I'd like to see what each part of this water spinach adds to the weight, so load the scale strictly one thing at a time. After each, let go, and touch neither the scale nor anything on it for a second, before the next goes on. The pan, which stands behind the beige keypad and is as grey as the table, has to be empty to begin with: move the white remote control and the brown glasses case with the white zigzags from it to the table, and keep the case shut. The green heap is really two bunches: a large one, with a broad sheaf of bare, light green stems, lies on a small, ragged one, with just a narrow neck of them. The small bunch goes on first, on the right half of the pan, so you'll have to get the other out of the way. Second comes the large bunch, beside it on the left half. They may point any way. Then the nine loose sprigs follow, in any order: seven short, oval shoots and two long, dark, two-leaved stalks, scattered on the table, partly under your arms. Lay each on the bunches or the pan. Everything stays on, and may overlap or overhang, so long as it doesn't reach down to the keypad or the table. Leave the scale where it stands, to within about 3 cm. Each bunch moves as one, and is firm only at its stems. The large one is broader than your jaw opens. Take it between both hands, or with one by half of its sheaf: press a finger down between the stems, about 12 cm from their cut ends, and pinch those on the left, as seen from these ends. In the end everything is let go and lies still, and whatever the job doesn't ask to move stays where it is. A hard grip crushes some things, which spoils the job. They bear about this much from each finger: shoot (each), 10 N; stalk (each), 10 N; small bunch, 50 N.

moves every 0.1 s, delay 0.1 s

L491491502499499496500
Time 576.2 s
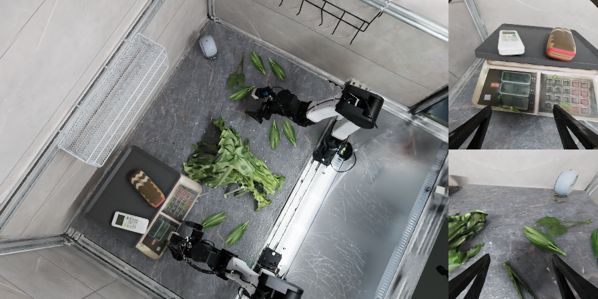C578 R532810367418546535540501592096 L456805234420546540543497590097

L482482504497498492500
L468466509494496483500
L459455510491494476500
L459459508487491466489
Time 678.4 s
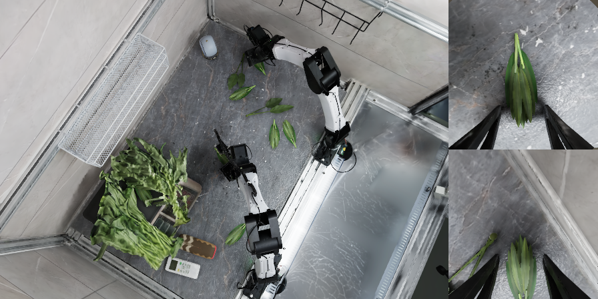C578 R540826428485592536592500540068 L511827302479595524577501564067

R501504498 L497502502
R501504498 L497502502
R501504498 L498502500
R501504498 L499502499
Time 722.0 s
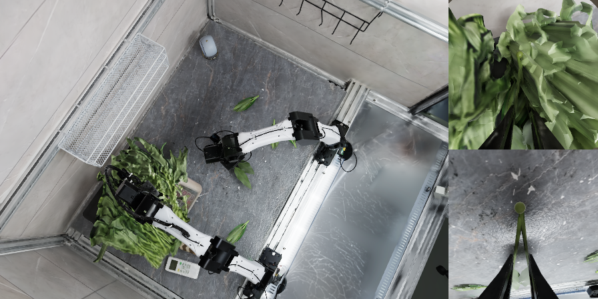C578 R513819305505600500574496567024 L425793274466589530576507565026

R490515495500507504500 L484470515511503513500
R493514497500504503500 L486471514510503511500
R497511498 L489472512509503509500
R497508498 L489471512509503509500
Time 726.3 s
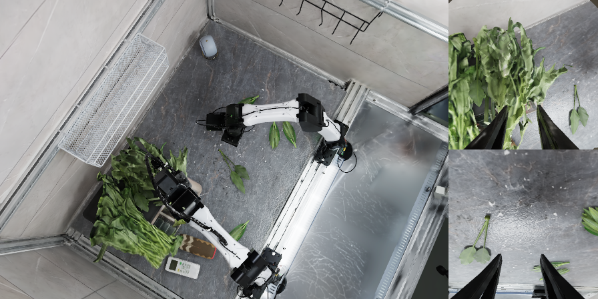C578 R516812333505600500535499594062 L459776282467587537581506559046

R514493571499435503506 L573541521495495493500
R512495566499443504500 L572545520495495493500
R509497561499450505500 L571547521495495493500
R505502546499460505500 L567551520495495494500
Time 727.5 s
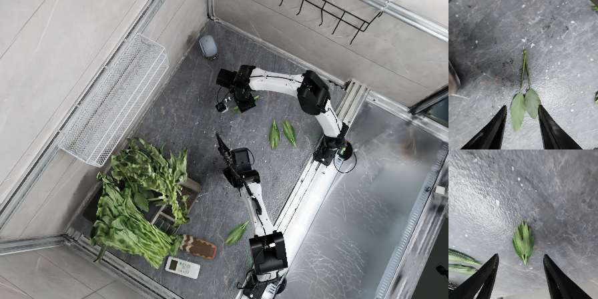C578 R523815368503600501453500588069 L513810297481594529580498560049

L503521497494499500500
L503522495494499500500
L503522495493500500500
L503520495494500500500
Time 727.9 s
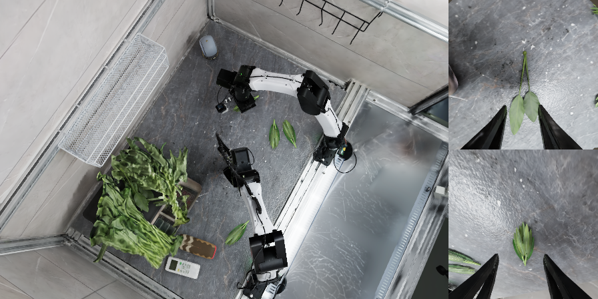C578 R523816367502600500451501587069 L513812298481594529579498561049

L502514495495500500500
L501505496
L501501497
L501501497
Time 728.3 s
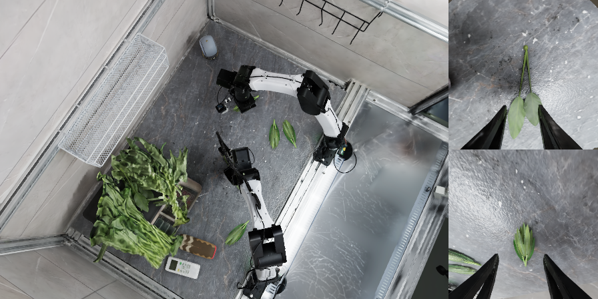C578 R522816367502600500451501587069 L513815297480595526579500561049

L501501497
L501501497
L501501497
L500501498
hold
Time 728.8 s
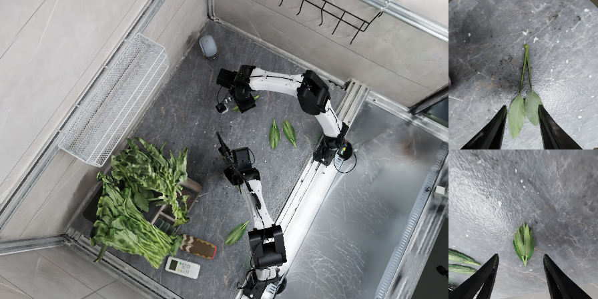C578 R522816367502600500451501587069 L513816297480595525579500561049

hold
hold
R498508501 L497506508
R495516501 L493513516
R495524501 L492521520501501500500
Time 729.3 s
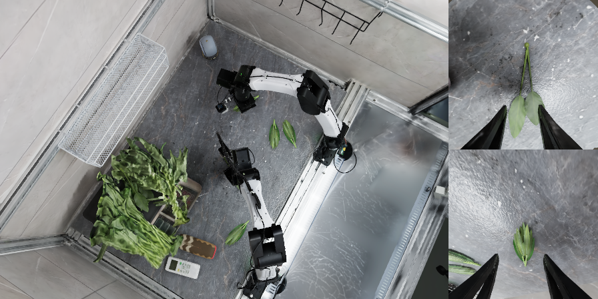C578 R522816367502600500452501587069 L513817297481595523579501561049

R495528501 L490523524503502501500
R495522501 L492514523505502501500
R494515502 L493507521506502501500
R494508502 L493504517506501501500
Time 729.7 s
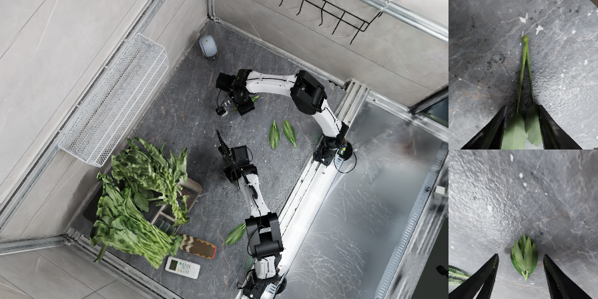C578 R522825367504600499452503587069 L513826299481596521580503560049

R495506501 L494504512504501500500
R496505501 L495503509503501500500
R497504500 L496502507
R498503500 L496501506
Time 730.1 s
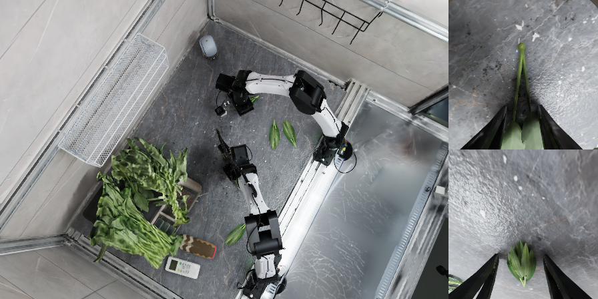C578 R521827367502600499451502587069 L512827301480595523580502560049

R499502500 L496501506
L496501506
L496501506
L496501505
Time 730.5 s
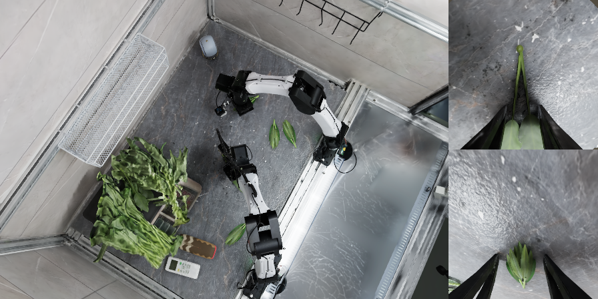C578 R521827368502600500451501587069 L512827302480595524580502559050

L497501504
L498501503
L499501503
L500501502
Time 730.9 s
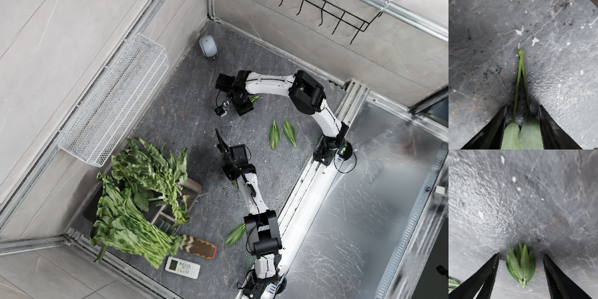C578 R521827368502600500451501587069 L511827303481595525581501559050

hold
hold
R499501499500500500482
R500501500500500500482
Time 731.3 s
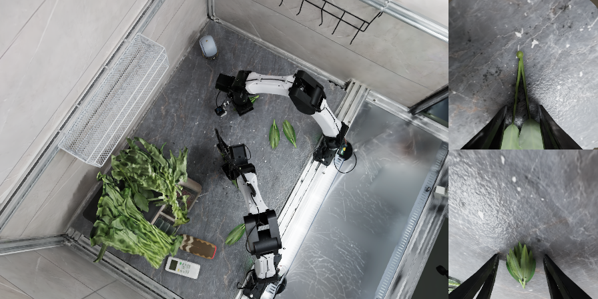C578 R521827368502600500451501587069 L511827303481595525581501559050

R501501499500500499490
R502500498
R502501498
R502501499
R502500500500500499488
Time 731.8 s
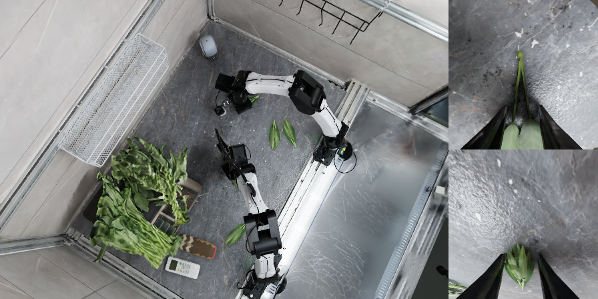C578 R520827368501600500452500588052 L511827303481595525581501559050

R501500500500500499488
R502500499500500499493
R502500499
R502500499
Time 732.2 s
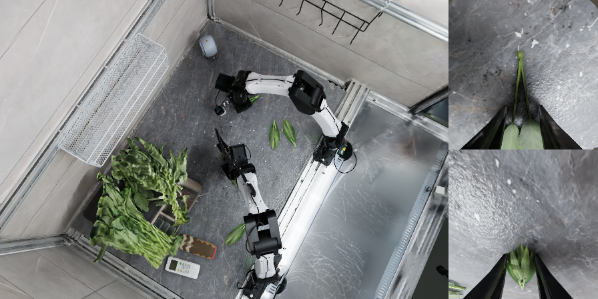C578 R520827368501600501452500588043 L511827303481595525581501559050

R502500499
R502500499
R502500499
R502500500
R502500500
R502500499
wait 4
L500501500500500500485
L500501500500500500485
L499501498499500500491
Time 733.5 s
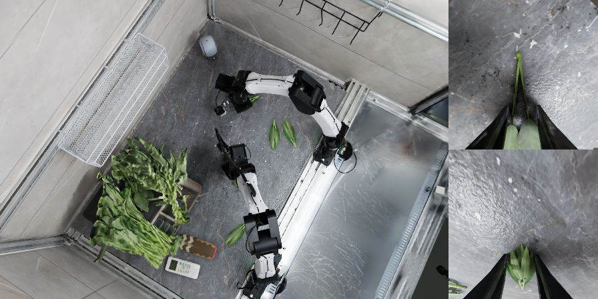C578 R521827368501600500452500588043 L511827304481595526581500559039

L500501497
L500501498
L500501498
L500501498499500500488
L500501497499500500488
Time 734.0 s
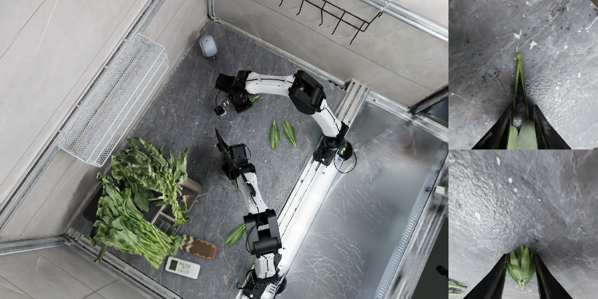C578 R521827368501600500452500588043 L511827304481595526581500559035

L500501497499500500494
L500501497
L500501497
L500501497
L500501497
L500501497
L500501497
L500501497
L500501497
L500501497
L500501497
L500501497
L500491497
L499481497
R500494500 L493462495500501501500
